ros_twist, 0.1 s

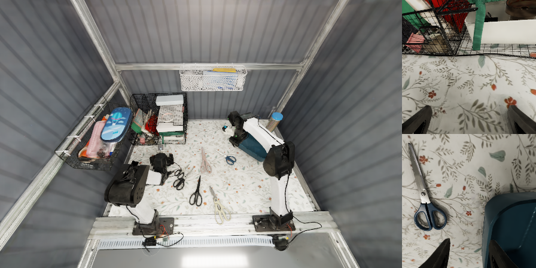R 427 -180 110, 11 -11 -99, 68 -71 15, 46. L 391 322 33, 84 26 -47, 21 -96 -17, 90. Camera -51 59 798, 63 -1 -77, -2 -100 -1

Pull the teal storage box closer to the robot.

right_twist: {linear: {x: -0.045, y: -0.116, z: -0.023}, angular: {x: -0.01, y: 0.03, z: 0.07}}
right_gripper: {position: 0.046}
left_twist: {linear: {x: 0.000, y: 0.000, z: 0.000}, angular: {x: 0.00, y: 0.00, z: 0.00}}
left_gripper: {position: 0.090}
